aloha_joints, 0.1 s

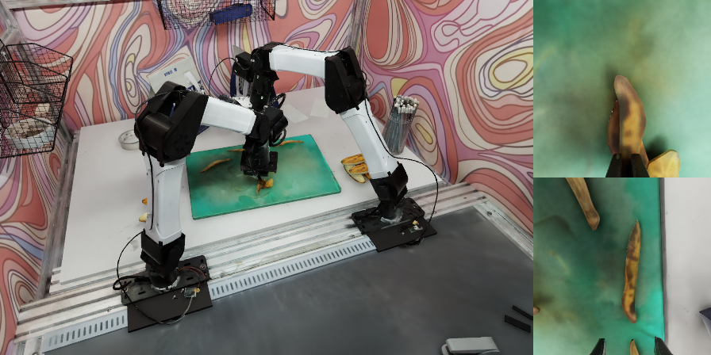R joints 32 129 122 -74 -7 -48, 394 -38 108, 6 19 -98, 98 -18 3, 34. L joints -57 106 71 -40 -10 -31, 234 -9 40, 27 -12 -95, -41 -91 0, 8. Camera -475 210 709, 70 -23 -67, -32 -95 -1
[-0.999, 1.858, 1.239, -0.694, -0.171, -0.545, 0.09, 0.553, 2.253, 2.126, -1.284, -0.128, -0.837, 0.37]

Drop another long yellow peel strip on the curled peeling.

[-0.999, 1.858, 1.244, -0.689, -0.171, -0.544, 0.05, 0.567, 2.321, 2.203, -1.330, -0.120, -0.814, 0.36]
